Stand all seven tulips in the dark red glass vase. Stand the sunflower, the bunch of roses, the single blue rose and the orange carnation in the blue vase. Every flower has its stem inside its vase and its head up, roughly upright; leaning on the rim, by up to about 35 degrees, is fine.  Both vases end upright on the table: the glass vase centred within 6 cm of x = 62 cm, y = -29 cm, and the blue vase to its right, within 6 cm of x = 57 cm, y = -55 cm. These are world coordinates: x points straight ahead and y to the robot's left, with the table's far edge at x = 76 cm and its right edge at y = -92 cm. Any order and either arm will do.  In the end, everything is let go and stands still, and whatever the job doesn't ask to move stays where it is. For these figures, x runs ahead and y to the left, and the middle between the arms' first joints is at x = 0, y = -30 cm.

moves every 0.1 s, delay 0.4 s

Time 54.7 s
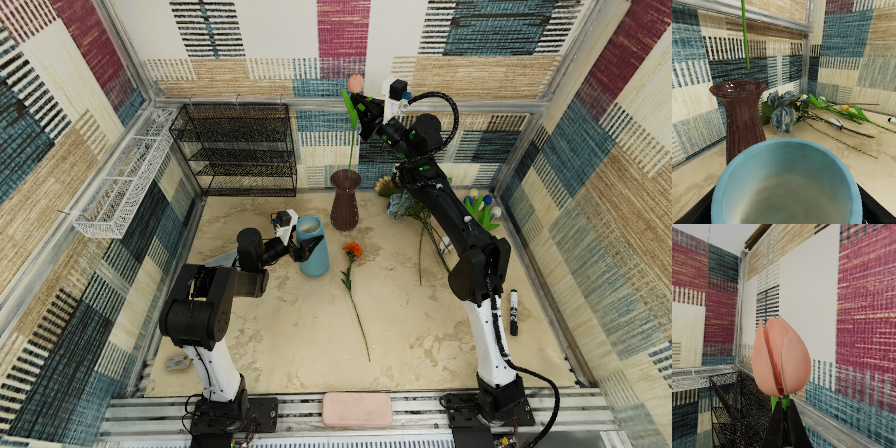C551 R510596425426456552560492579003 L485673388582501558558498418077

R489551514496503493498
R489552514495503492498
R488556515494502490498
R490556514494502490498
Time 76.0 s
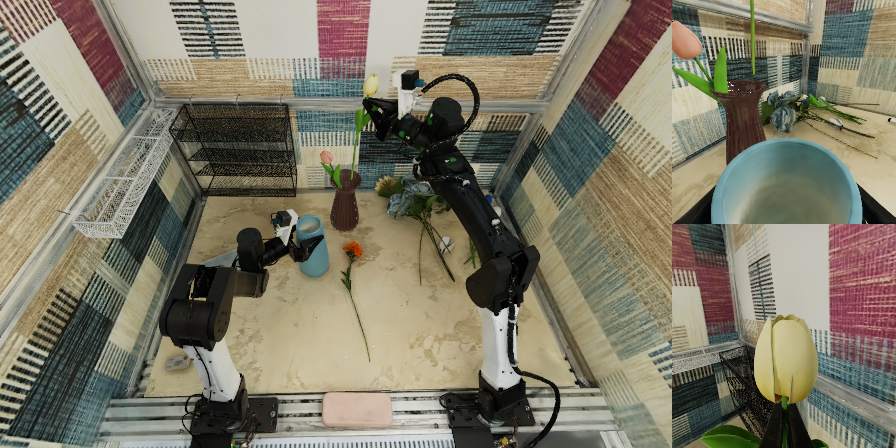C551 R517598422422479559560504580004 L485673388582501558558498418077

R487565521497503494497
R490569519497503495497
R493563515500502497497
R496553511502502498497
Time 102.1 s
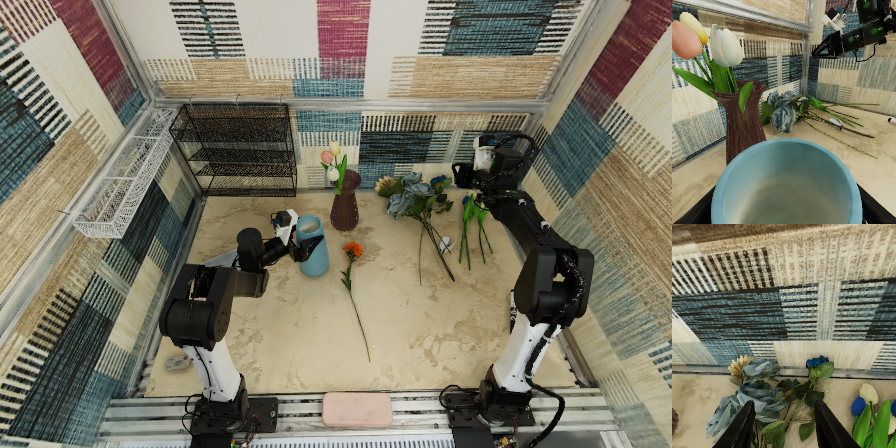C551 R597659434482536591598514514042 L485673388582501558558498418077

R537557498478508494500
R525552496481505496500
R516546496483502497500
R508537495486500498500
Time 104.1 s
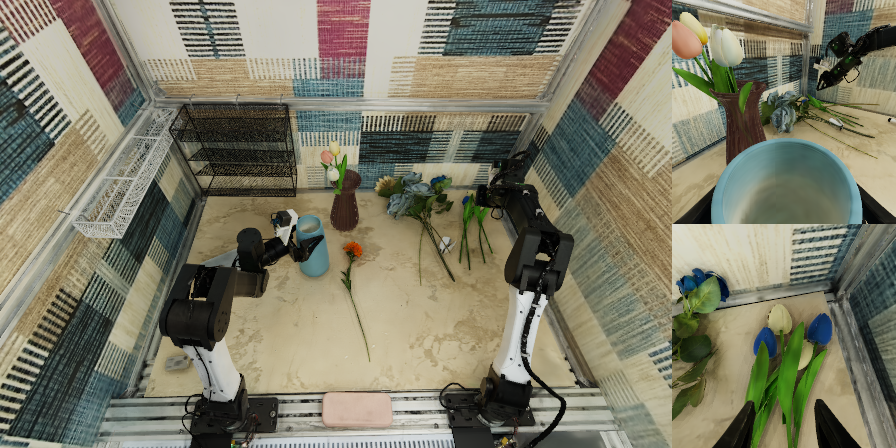C551 R627695437510574566599500486042 L485673388582501558558498418077

R502510508496497500492
R502514508494496500486
R501517506492495501490
R500523503491495502490
R498527499491495503494
R497531494490496503500
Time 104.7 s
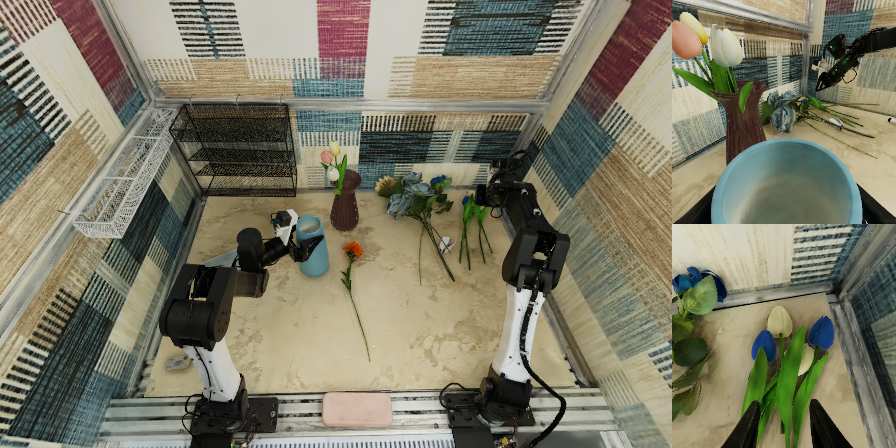C551 R627697440509576565599499487033 L485673388582501558558498418077

R496531492491497503500
R496525494493498503500
R496520495495499503500
R497513497497499502500
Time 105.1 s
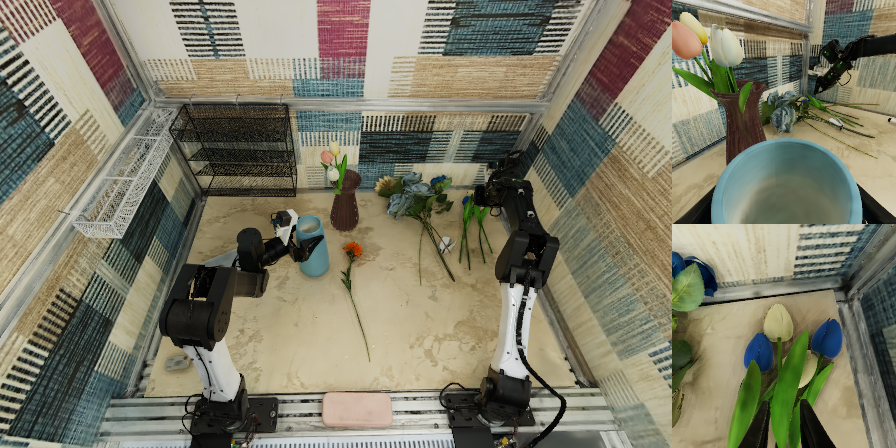C551 R628703443507580560600498491022 L485673388582501558558498418077

R498508498
R498505499
R498506499
R498505499
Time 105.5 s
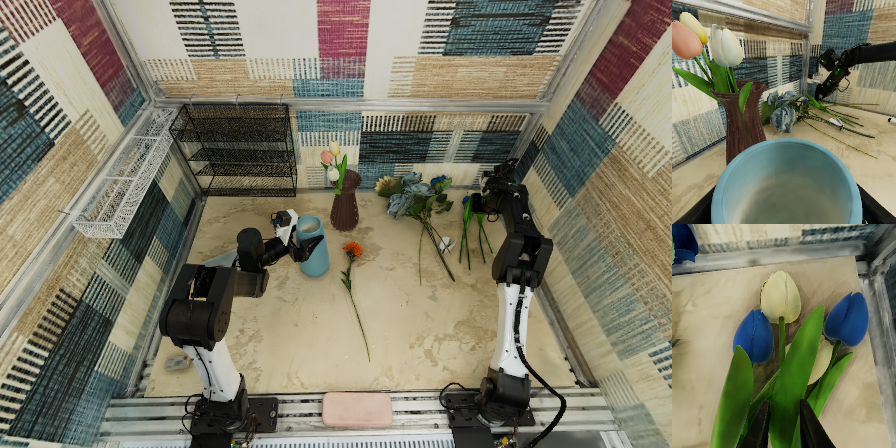C551 R628712441505584554600499492021 L485673388582501558558498418077

R498505499
R498504500
R498504500
R498503500
hold
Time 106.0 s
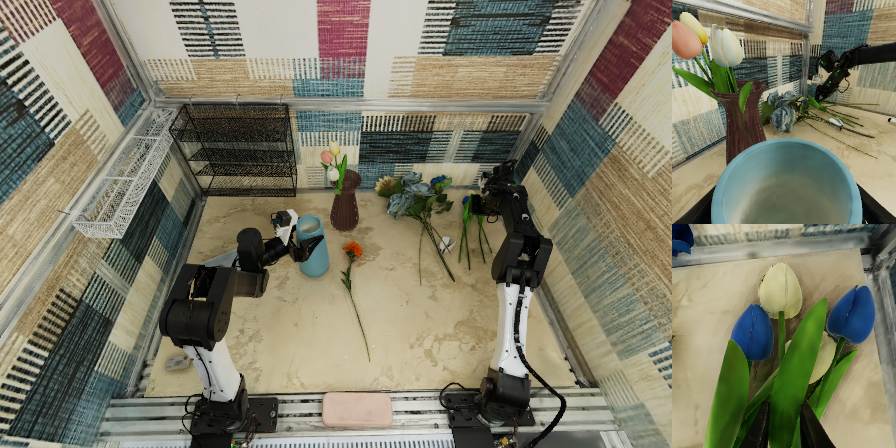C551 R628713440505585553600499493021 L485673388582501558558498418077

R500497502
R500495502
R501494502
R501495502
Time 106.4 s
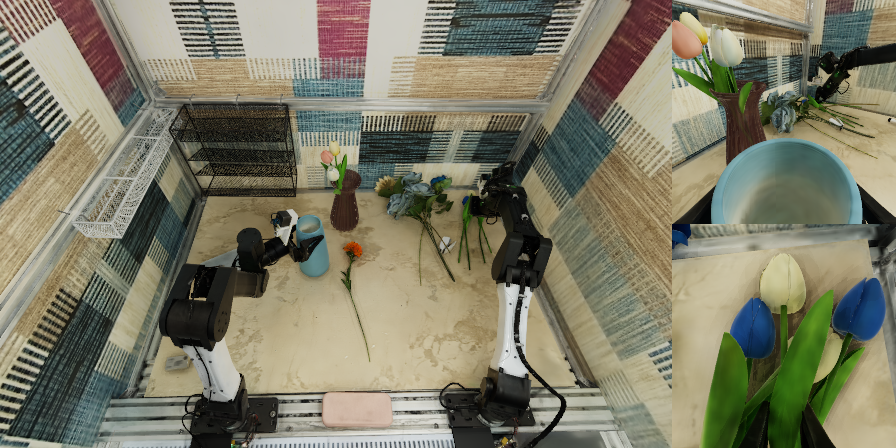C551 R627715440504585552600500493021 L485673388582501558558498418077

R501495501501500500479
R500495501501500500479
R500495501500500500493
R500495501
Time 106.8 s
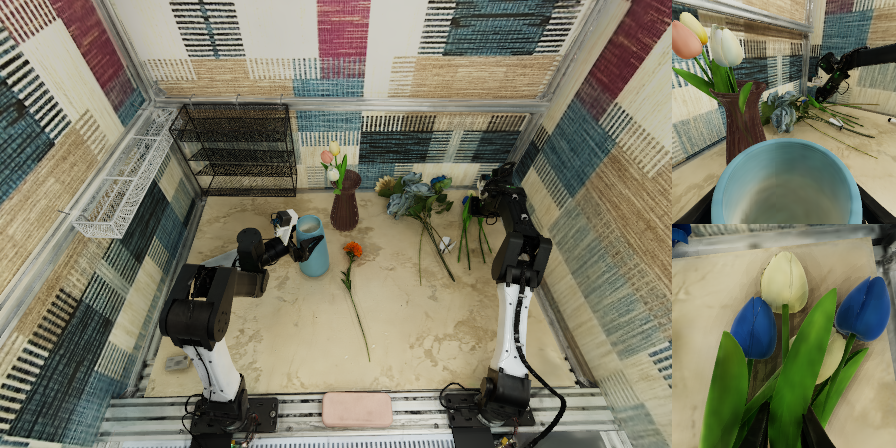C551 R627715440503585552600500493021 L485673388582501558558498418077

R500496501
R500504498
R499510495497500501497
R499510496
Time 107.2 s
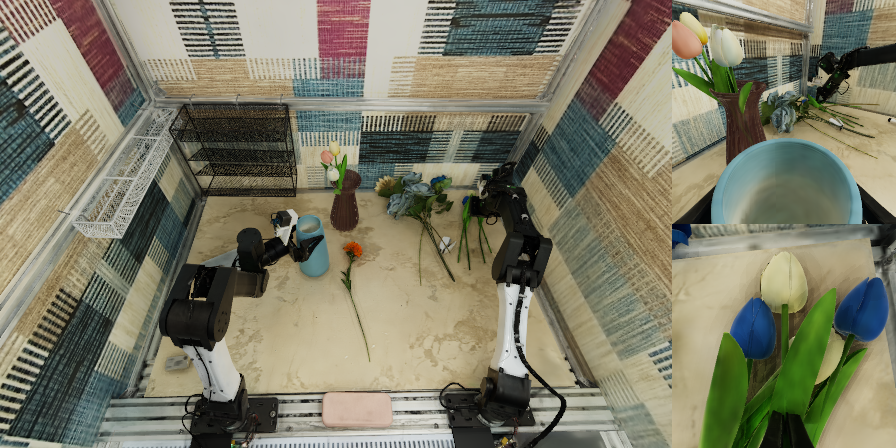C551 R627714440503585553600500493004 L485673388582501558558498418077

R499509497
R499509497
R499508497
R499507498
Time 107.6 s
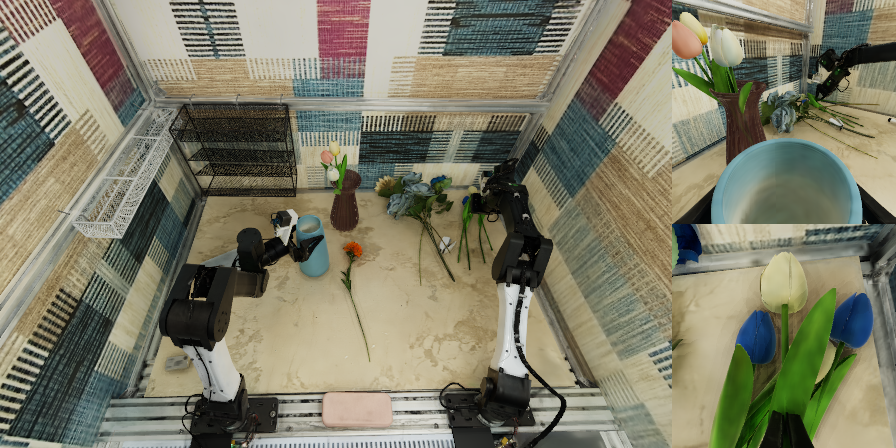C551 R628712441504584554600500493004 L485673388582501558558498418077

R500504499
hold
hold
R500497501
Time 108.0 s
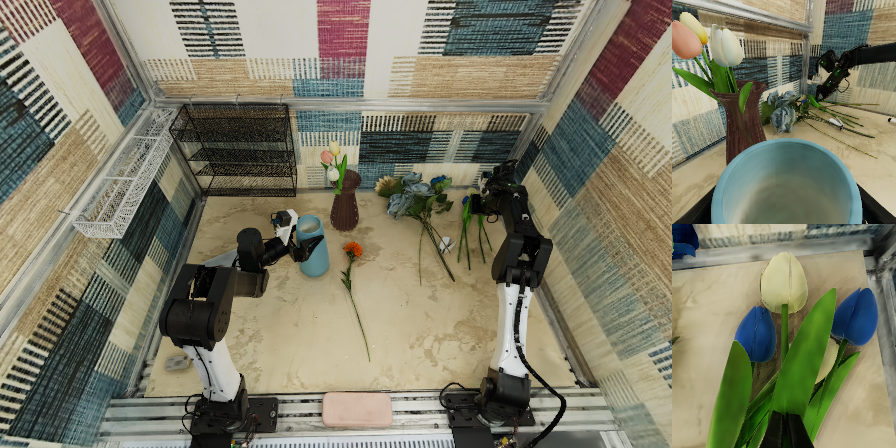C551 R627713441503585553600500493004 L485673388582501558558498418077

R500497501
R500497501
R500497501
R500497501
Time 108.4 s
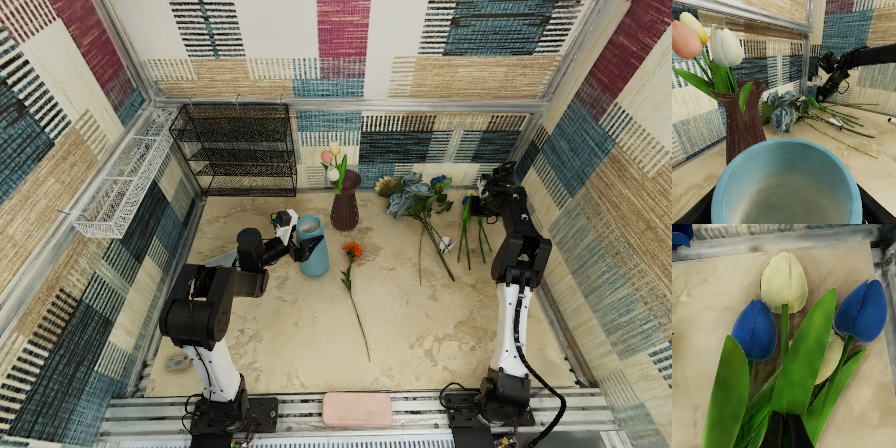C551 R627715440503585552600501493004 L485673388582501558558498418077

R500497501
R500497501
R500497501
R500493501
R501490501502500499497
R501479503504500499497
R501470504506500499497
R501459506508500498497
R501449507510500498497
R502447502511501498497
R502451497511501498497
R503462484511503498497
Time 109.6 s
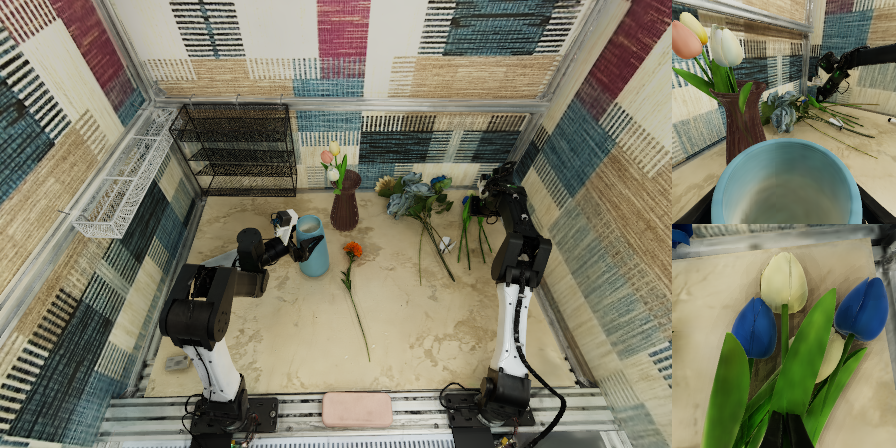C551 R627714440503585552600501493004 L485673388582501558558498418077

R505470477513504497497
R507475465515506497497
R509472463519507496497
R511470461521508495497
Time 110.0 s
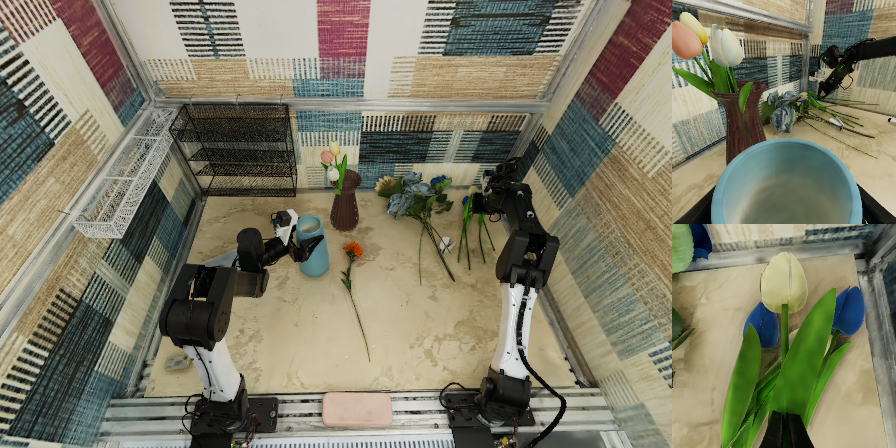C551 R627708437503584554600500493004 L485673388582501558558498418077

R513470462522509494497
R513472464521509494497
R513475465520509494497
R512481472517508495497
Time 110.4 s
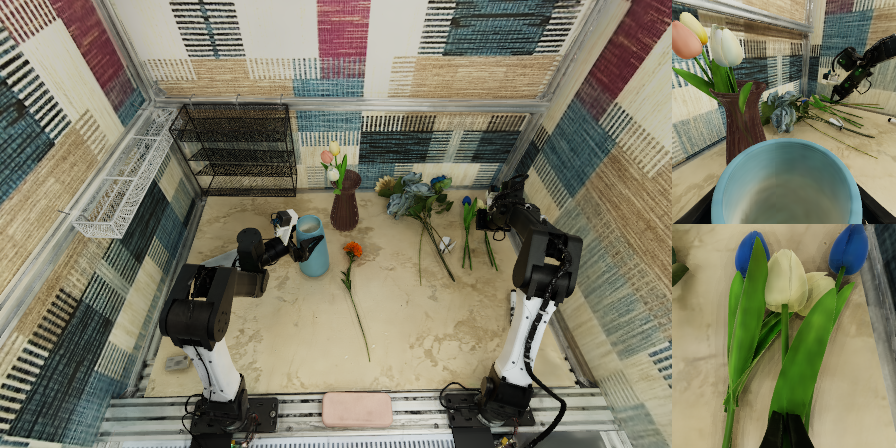C551 R626710419505583555599501489004 L485673388582501558558498418077

R511487478514507496497
R508494490510505497497
R506501496506504498497
R505503502504503498497
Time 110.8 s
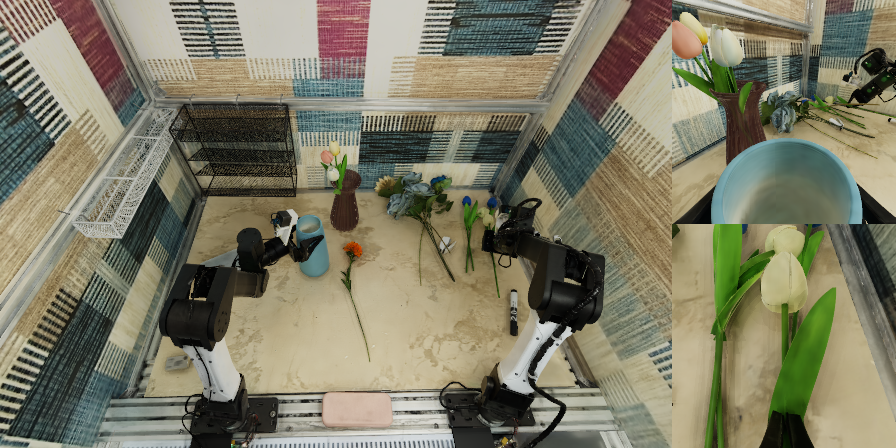C551 R628710401511577562598501482004 L485673388582501558558498418077

R504507503502502498497
R504510501
R503512499499502499497
R503508499
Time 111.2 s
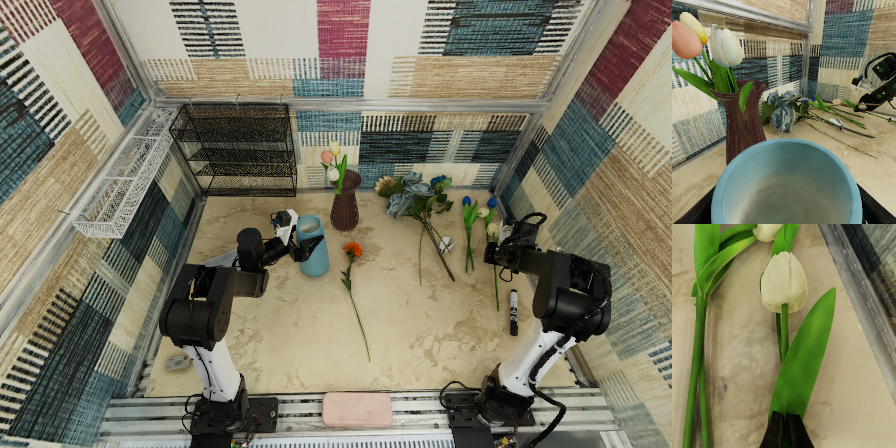C551 R629713395513575565598501479004 L485673388582501558558498418077

R503504500
R503502500
R503501500
R503501500
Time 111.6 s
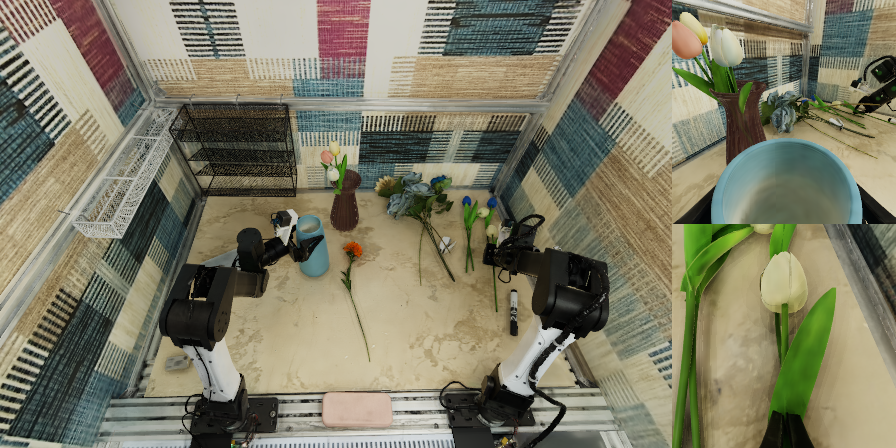C551 R629716395513576564598501479004 L485673388582501558558498418077

R503501500
R503501500501502499523
R502501500501502499523
R502500501501501500518
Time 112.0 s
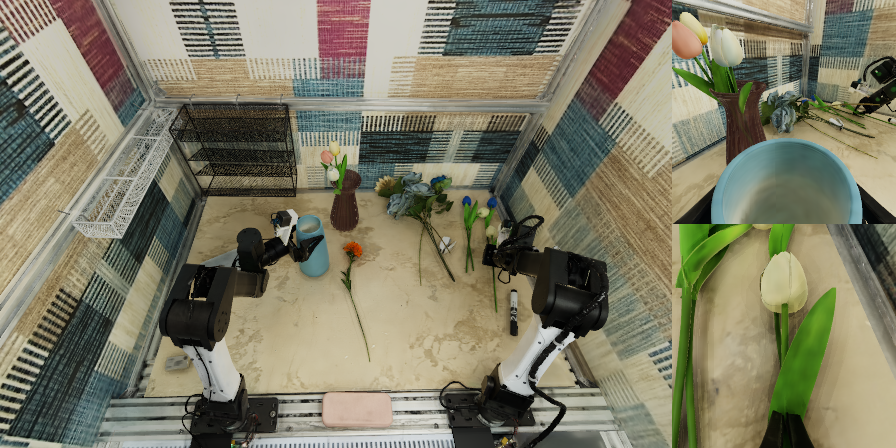C551 R629717395513576564598501479004 L485673388582501558558498418077

hold
hold
hold
R500496500
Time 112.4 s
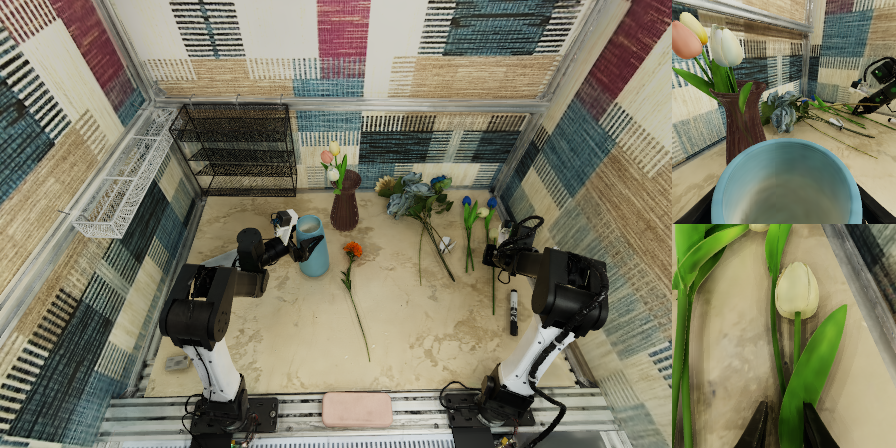C551 R630717395515575564597500478025 L485673388582501558558498418077

R500493501501500500500
R501485504
R502477506502500499500
R504470512497500500500
R506462519492500502500
R507462525483501504505
R505475521473501507505
